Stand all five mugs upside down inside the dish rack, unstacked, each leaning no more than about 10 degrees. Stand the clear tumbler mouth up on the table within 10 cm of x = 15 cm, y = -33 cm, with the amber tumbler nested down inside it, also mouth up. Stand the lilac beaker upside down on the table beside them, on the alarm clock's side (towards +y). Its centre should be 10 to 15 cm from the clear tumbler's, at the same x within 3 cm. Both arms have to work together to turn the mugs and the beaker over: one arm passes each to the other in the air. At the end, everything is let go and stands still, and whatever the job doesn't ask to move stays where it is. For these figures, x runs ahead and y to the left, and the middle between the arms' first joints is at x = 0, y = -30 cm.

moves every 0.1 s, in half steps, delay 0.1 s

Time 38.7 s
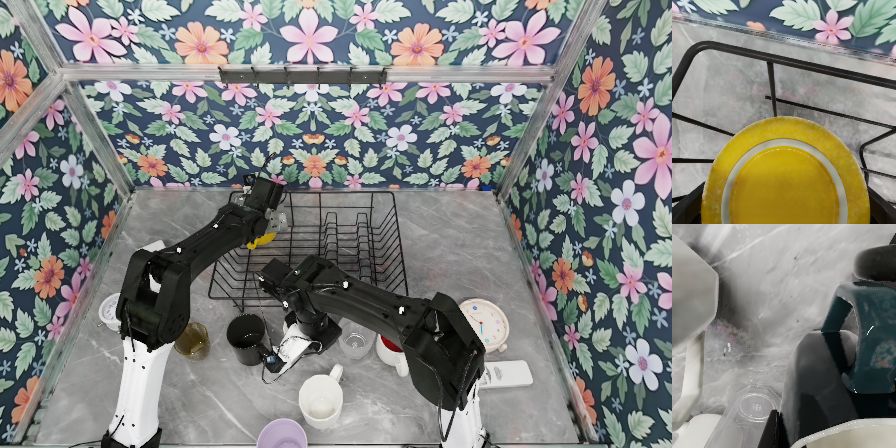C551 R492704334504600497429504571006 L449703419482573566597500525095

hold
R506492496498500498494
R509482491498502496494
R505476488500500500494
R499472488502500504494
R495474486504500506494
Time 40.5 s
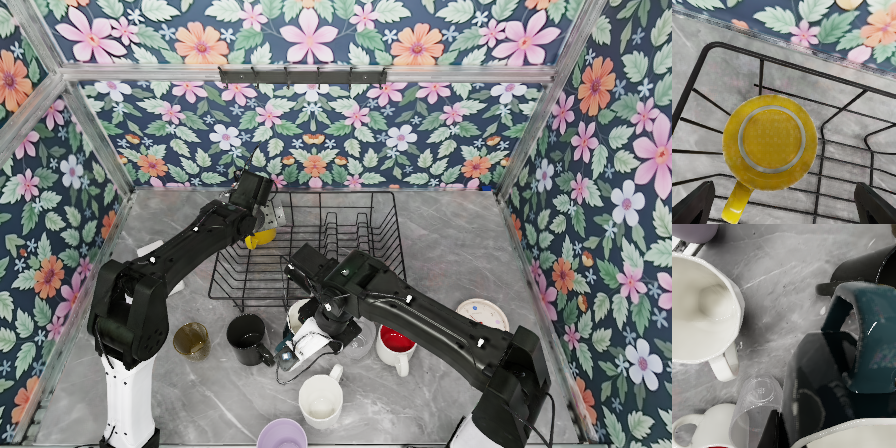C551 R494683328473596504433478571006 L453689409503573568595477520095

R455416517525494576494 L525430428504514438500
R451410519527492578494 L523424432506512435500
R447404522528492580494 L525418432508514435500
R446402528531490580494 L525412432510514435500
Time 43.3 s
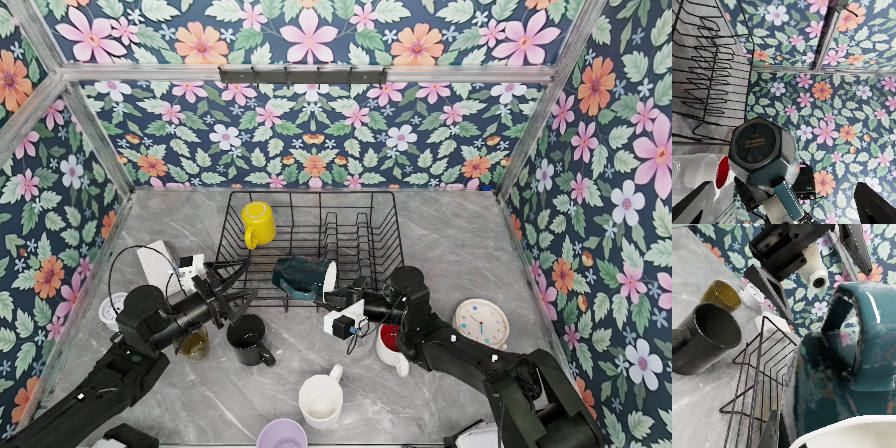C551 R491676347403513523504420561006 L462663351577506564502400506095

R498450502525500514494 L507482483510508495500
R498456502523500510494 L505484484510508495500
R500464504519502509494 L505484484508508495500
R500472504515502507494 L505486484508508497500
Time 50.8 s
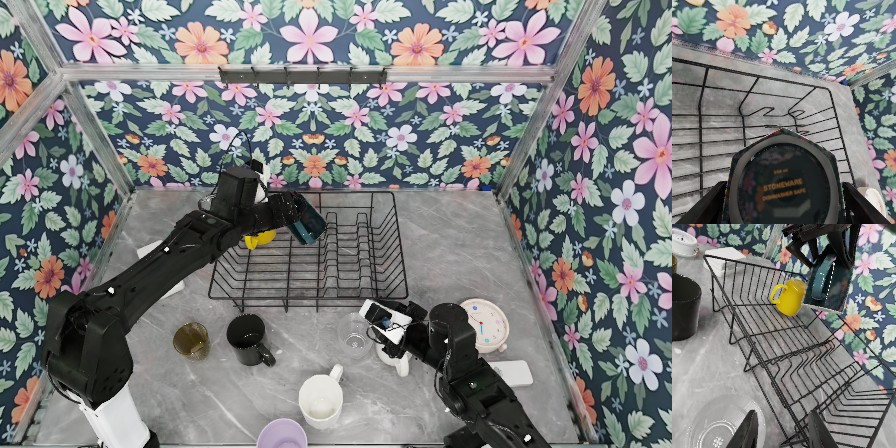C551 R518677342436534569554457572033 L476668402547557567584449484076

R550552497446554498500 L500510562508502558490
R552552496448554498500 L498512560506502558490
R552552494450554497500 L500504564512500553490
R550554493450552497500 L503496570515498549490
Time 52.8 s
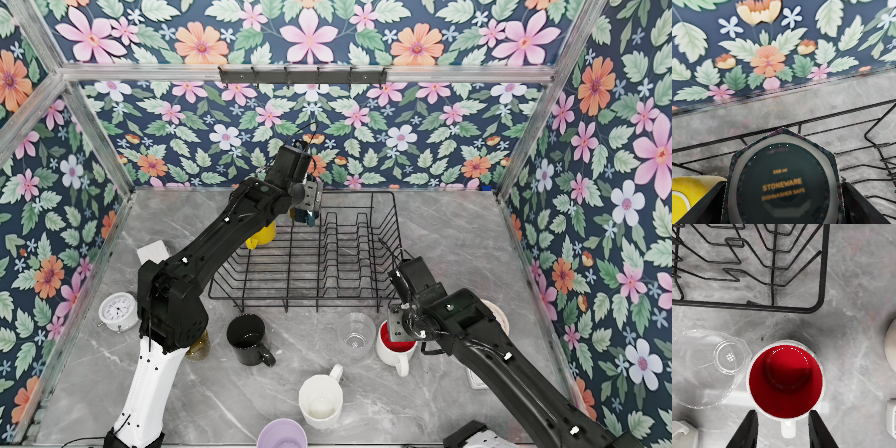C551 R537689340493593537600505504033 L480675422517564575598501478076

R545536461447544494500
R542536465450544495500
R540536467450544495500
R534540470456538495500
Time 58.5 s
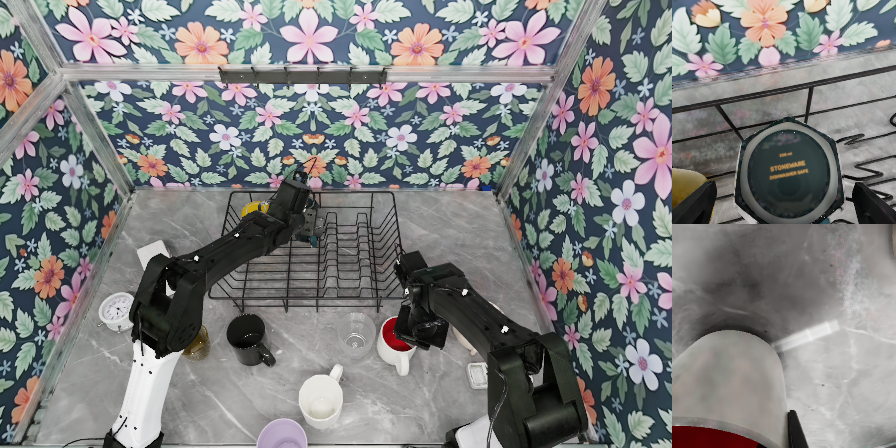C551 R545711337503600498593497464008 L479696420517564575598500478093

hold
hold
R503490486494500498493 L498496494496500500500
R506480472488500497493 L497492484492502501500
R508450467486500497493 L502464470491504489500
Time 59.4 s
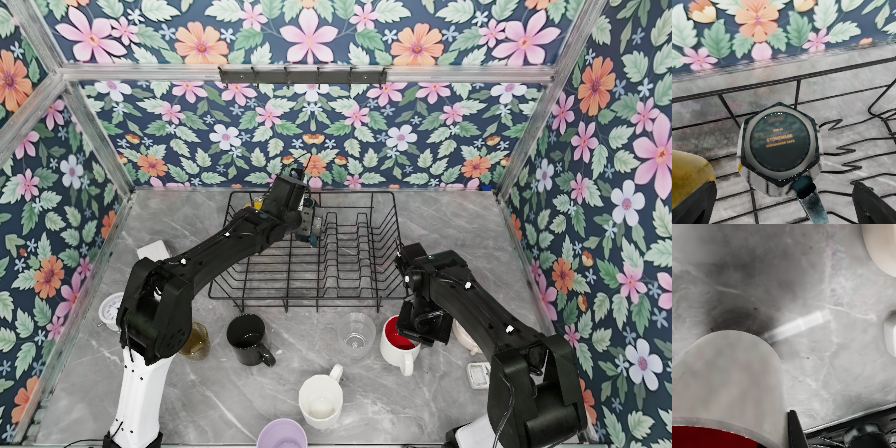C551 R545700336504600491593493464008 L480686412527565571596489475093

R481384491508498534493 L498458436482508447500
R485408485506498532493 L499478452483506457500
R476416496511500537493 L503476450483508453500
R466418506517502543493 L506464445485508449500
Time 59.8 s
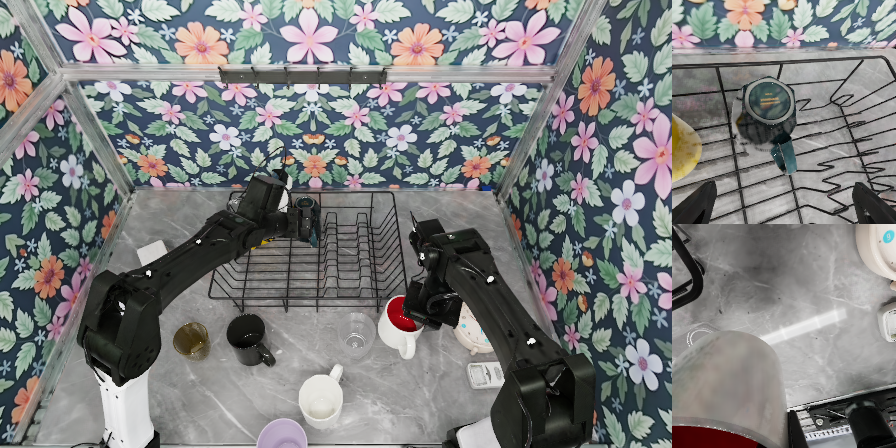C551 R544687337491599494592506462008 L478683403540565564592469475093

R449422519521504551493 L501456432484510443500
R436426528526506556493 L499444432486510439500
R420438528526504560493 L501438432486510437500
R410444530526504564493 L503442432484512437500
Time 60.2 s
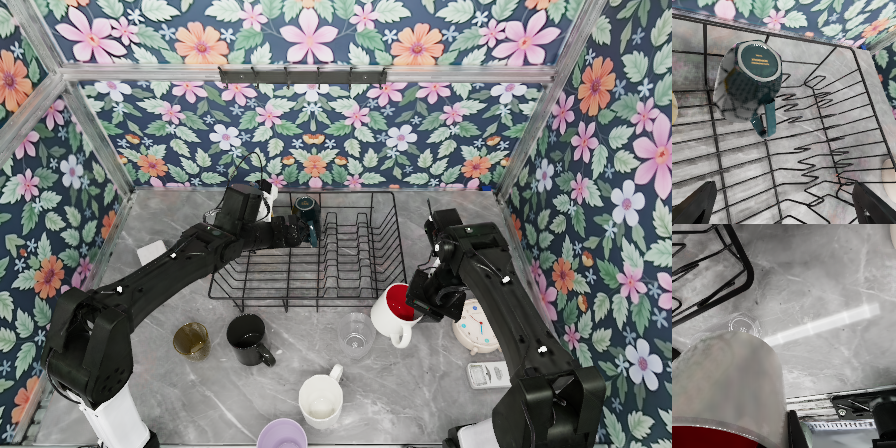C551 R539681339471596499587526459008 L475679390556560557581446478093

R404446533527504566493 L505446429484512437500
R402448531527504568493 L505446429484514437500
R402444533527504570493 L503444428484514439500
R400438535529504572493 L501440428484514439500
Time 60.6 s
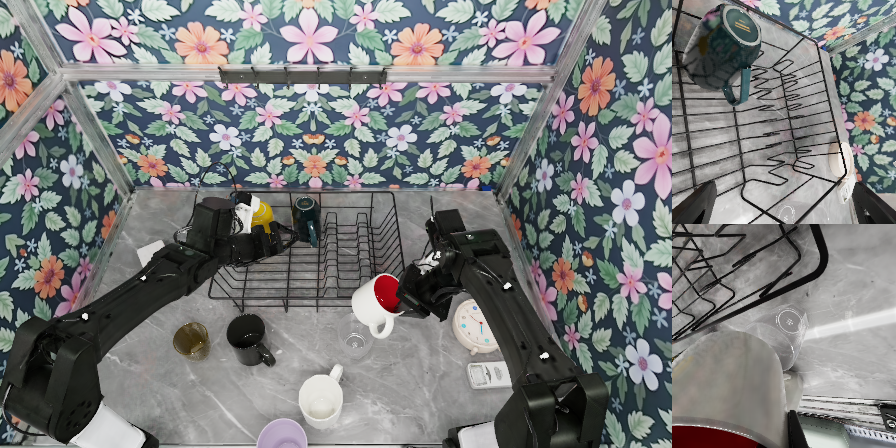C551 R529680343450586506576548456008 L473674378572548550563424483093

R396428537531502574493 L499438428484516439500
R394420539535500574493 L499438426484516439500
R394412539537500576493 L497440426484516439500
R396404539539498576493 L497440424486516439500
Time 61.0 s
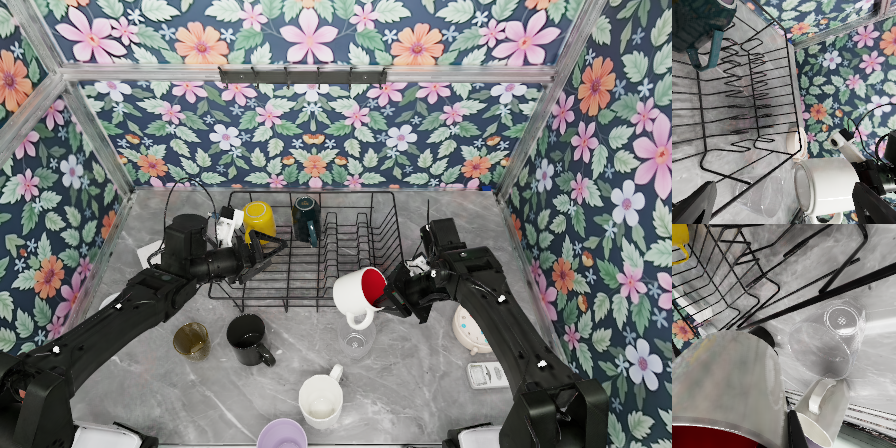C551 R518680346431571514559566454008 L470669366584532545541409489093

R398394537541498577493 L495440424486516441500
R402384535543496577493 L491442422486516443500
R406374528547494579493 L489450431487516449500
R429374523546492563493 L495460454492514464500
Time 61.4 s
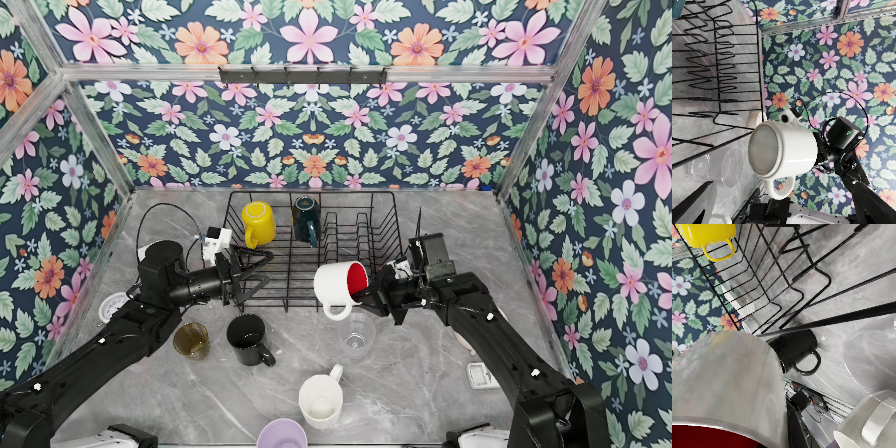C551 R507680350417551522537580454008 L468664354591513540516401497093

R433364519550490563493 L495468458492512468500
R431366511550492565493 L496482464492510476500
R424378501549490569493 L493498460491508481500
R429398493542490561493 L496494476495508486500
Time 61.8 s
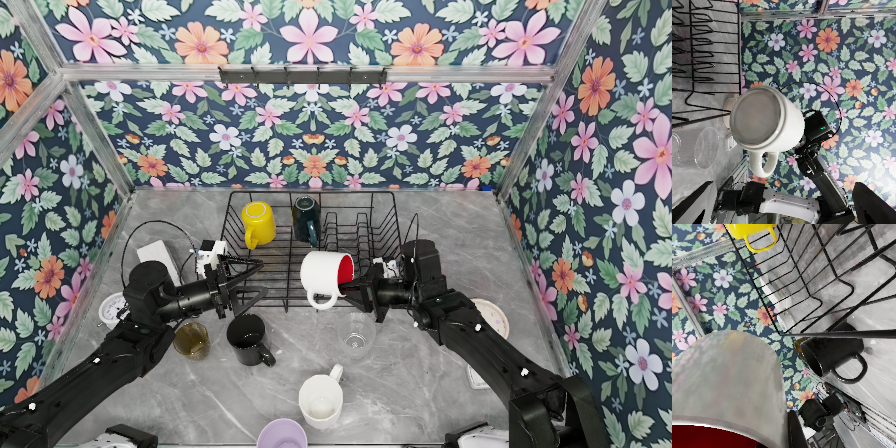C551 R499677351409532527518589457008 L467663349593504537504400502093

R442404498540490553493 L499492488497506492500
R454406499539494547493 L500490496502506494500
R470398502541496539493 L500492496
R478400501540496531493 L500494496
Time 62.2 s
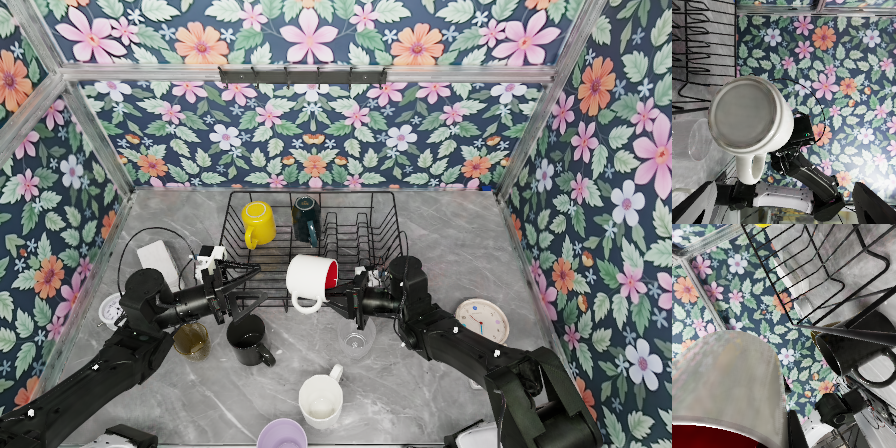C551 R492679351405520525506589455008 L467662347593502536501400503093

R482406499540496527493 L500496498
R484418497536496524493
R484430495533496520493 L500504500
R486434495531498520493 L502506500
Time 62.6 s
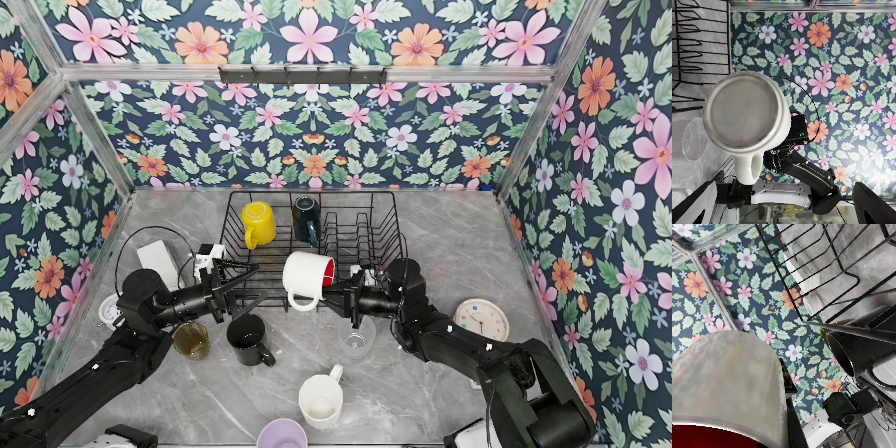C551 R490678351404516524503589455008 L467661347594500535500400501093

R484434495531498520493 L500506500
R486430497533498520493 L500504502
R490424499535498520493
R492418499537498520493
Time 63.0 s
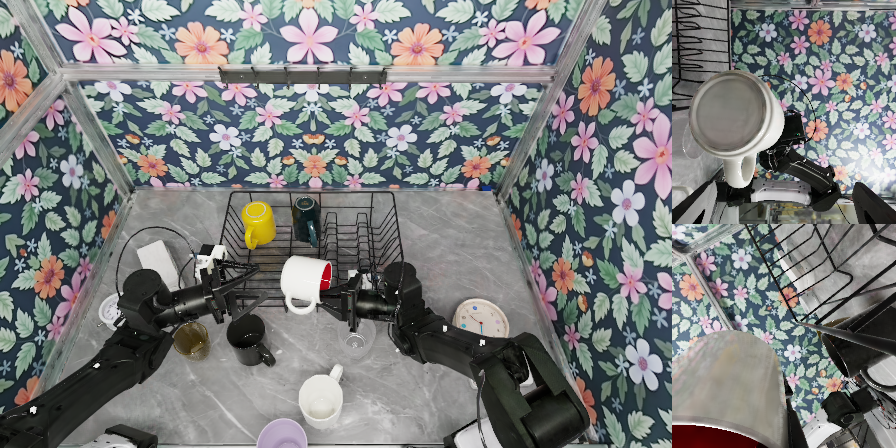C551 R489681351404516524503588453008 L467661347594500534500400502093

R492416499537498520493
R492418499537498518493
R492418499537498518493
R494422498535498518493
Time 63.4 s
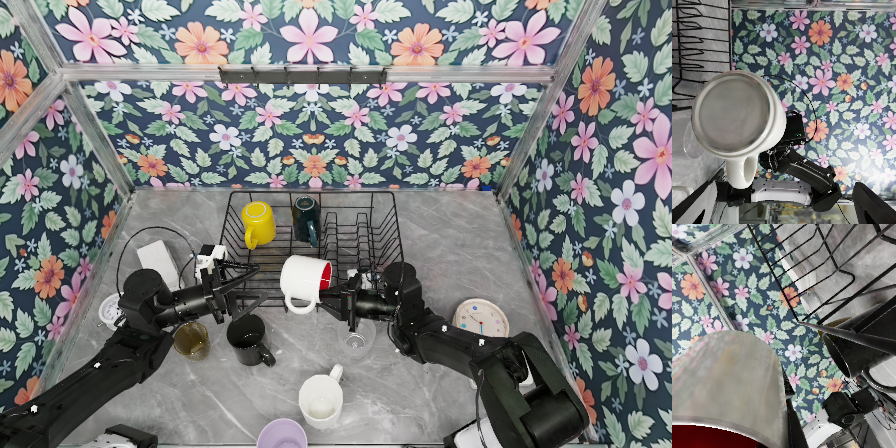C551 R489680351404515524503589454008 L467661347594500534500400502093

R496424500533498518493
R498432502531498516493
R498446502525500512493
R498462502517500509493
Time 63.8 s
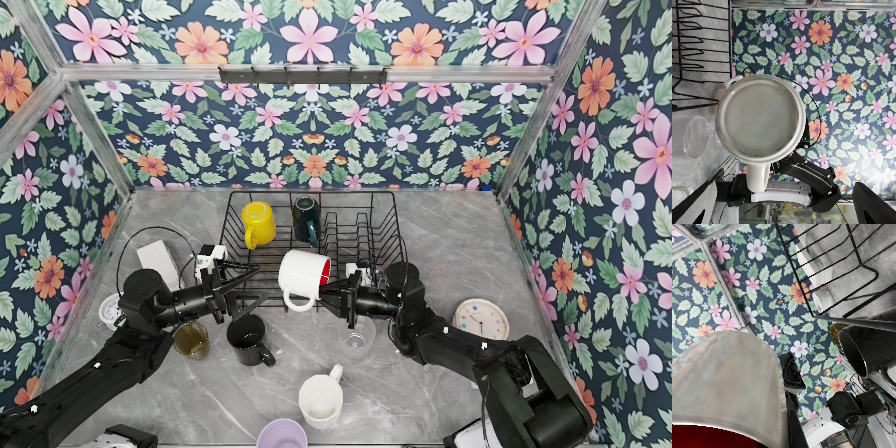C551 R488674351403508525498593463008 L467661347594500534500400502093

R498476502512500505493
R498484502506500504493
R498492502
R498496500
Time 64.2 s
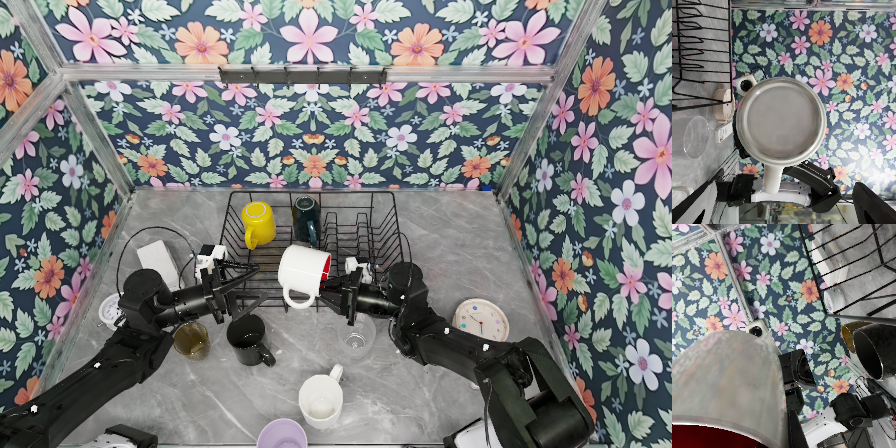C551 R488671351403504525496595468008 L467661347594500534500400502093

hold
hold
hold
hold
hold
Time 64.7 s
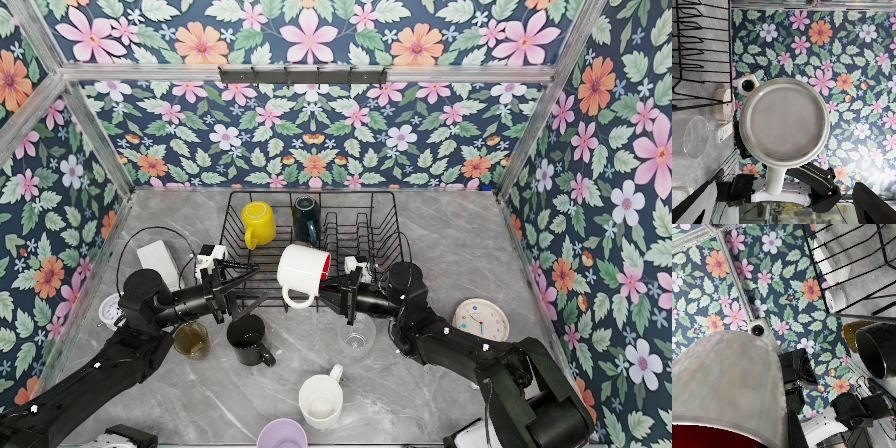C551 R488670351403504525496595468008 L467661347594500534500400502093

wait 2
L509498509500492500500
L517498519500484502500
L545492511502490500500
L564486500504500500500
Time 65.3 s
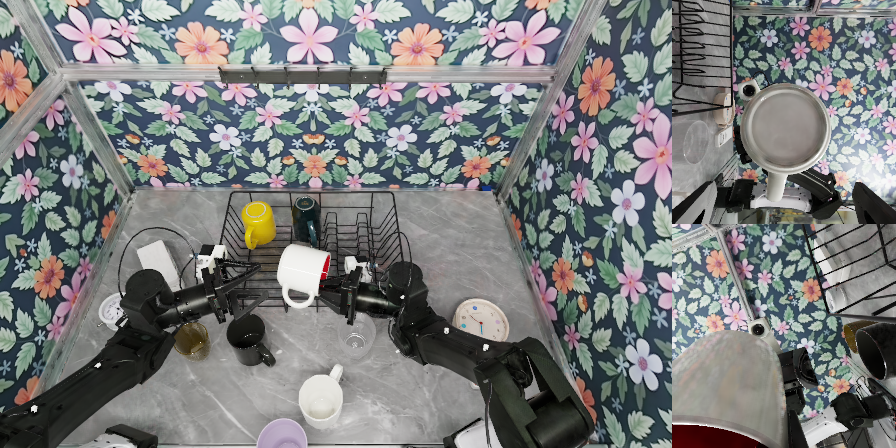C551 R488670350403504525496595468008 L469662348593501537500400503093

L558482498506504500500
L543480517508500499500
L536482530508498499500
L528482528508498497500
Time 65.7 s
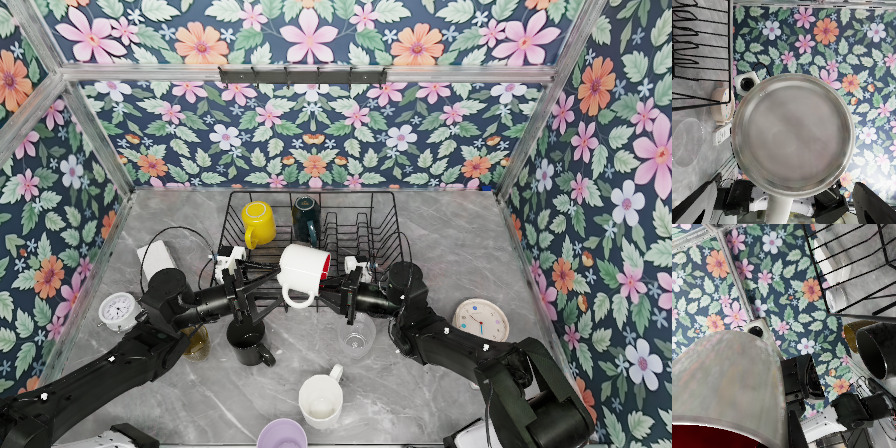C551 R488670350403504525496595468008 L477663349594503535501400505093

L526480524510500497500
L523476520510500497500
L527478520510500497500
L525480516508500497500
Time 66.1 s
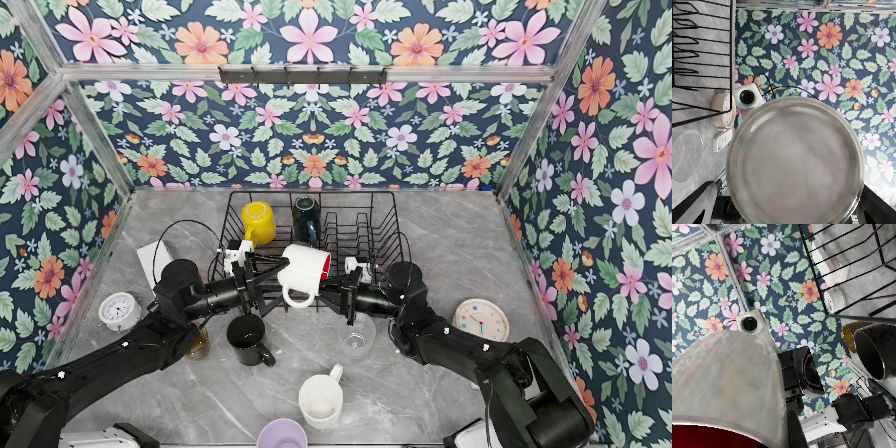C551 R488671351403505525496594467008 L480663353594503535502400505093

L523484512508500497500
L521484513506500498500
L521486513506502498500
L521486513506502498500
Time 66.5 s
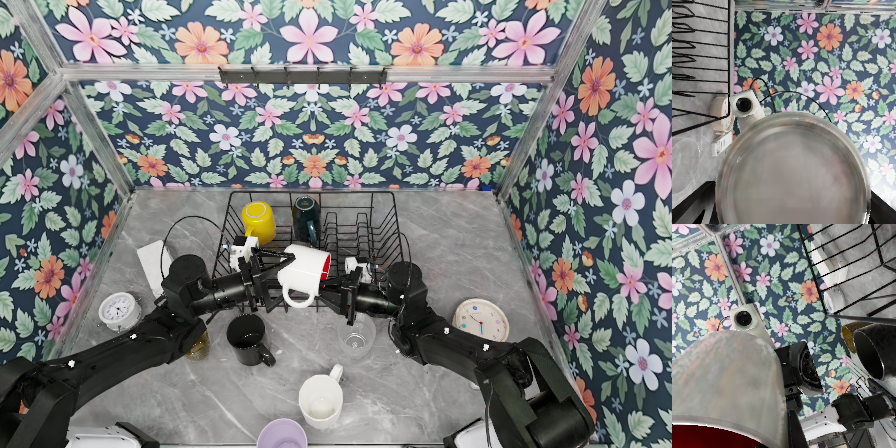C551 R488671351403505525496594466008 L482663355594503535502400505093

L521486511506502498500
L516486505506502498500
L514486501506502498500
L512486499506502498460
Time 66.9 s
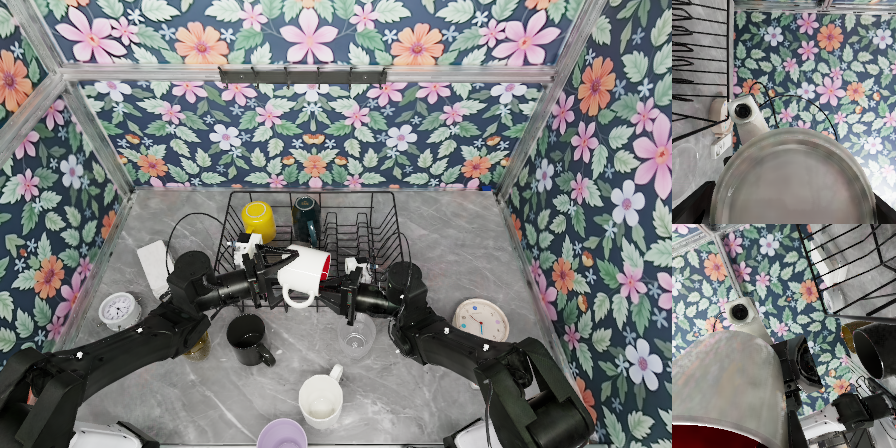C551 R488671351403505525496594466008 L484664356594503535502400505093

L510486499506500498460
R500496502 L510492499502502500460
R500496500 L510494497502502500460
L510494499502502500460
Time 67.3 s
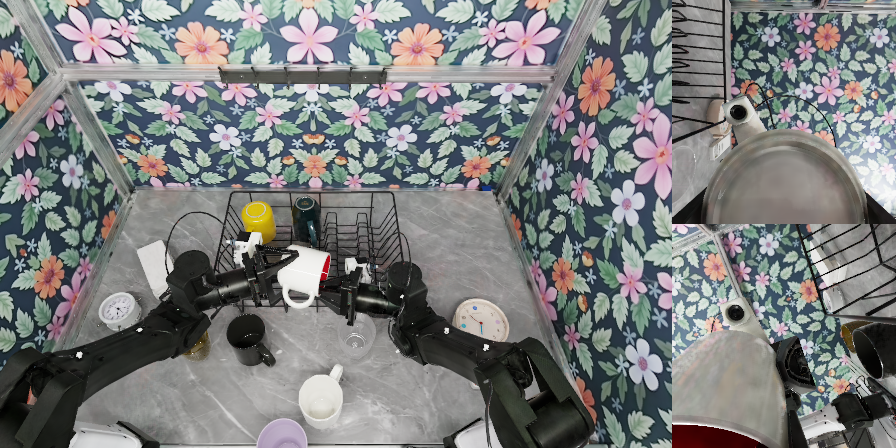C551 R488671351403505525496594466008 L484663356594502535501400503084

L510494499
L508494497
L506496498
L506496496
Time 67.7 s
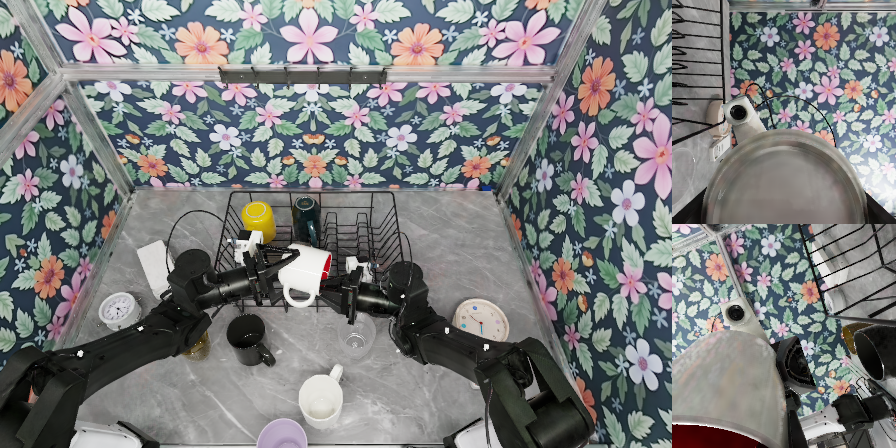C551 R488671351403505526496594467008 L484662357594502535501400502084

L506496496
L506496496
L506496496
L506498496
R498500498502498500527 L506498496
R498500498502498500527 L506496496
R498502498500498498519 L504496496
R498518500492500497500 L498488500
R498518500492500497500 L498488500
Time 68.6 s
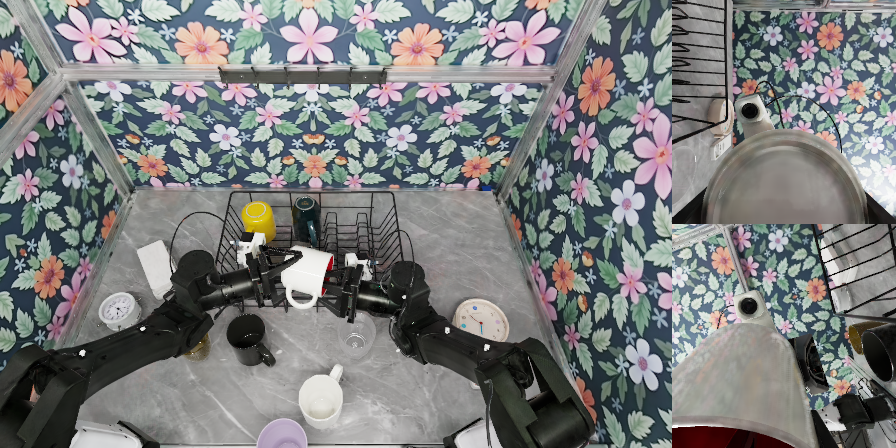C551 R488668351403502525495596472034 L485663356594503535502400504084

R500516500492500497500 L498488500
R509520491490496495500 L494490498502502498490
R517522483490492495500 L492492497500502500490
R543538477481494489500 L484500499496502506490
R564554474477498484500 L476510504493500513490
R567560479475502482500 L472514506493498515490
